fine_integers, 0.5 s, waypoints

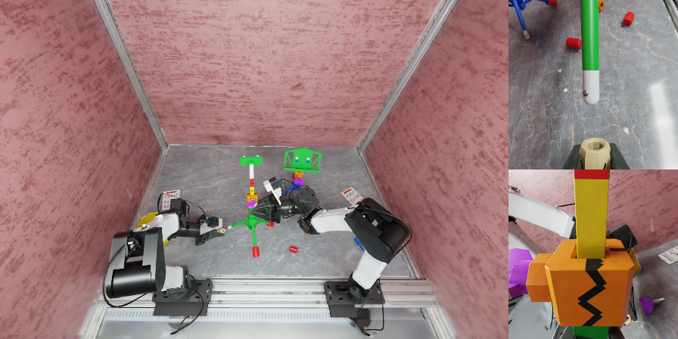R 221 66 220, -13 99 5, 86 14 -49, 20. L 199 189 78, 15 -84 -52, -99 -10 -12, 22. Camera -120 75 863, 63 -2 -78, 0 -100 3
22131,6557,21968,-12932,-8813,-7374,2004,19858,18918,7799,16769,-16097,10596,2157

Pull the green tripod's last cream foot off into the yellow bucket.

22128,6555,21961,-12934,-8813,-7373,84,19926,18744,8416,16475,-15793,10944,524
